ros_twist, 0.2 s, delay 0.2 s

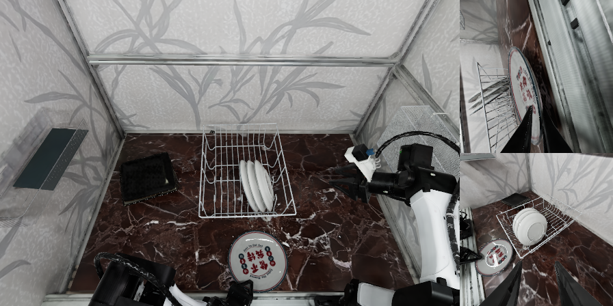R 283 -250 296, 49 72 -49, 82 -57 -1, 47. L 60 -3 24, 68 -50 -53, -48 24 -84, 14. Camera -117 65 882, 64 -1 -77, 0 -100 1

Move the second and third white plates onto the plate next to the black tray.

right_twist: {linear: {x: 0.000, y: 0.000, z: 0.000}, angular: {x: 0.00, y: 0.00, z: 0.00}}
right_gripper: {position: 0.047}
left_twist: {linear: {x: -0.051, y: 0.046, z: 0.056}, angular: {x: -0.03, y: 0.03, z: 0.01}}
left_gripper: {position: 0.014}
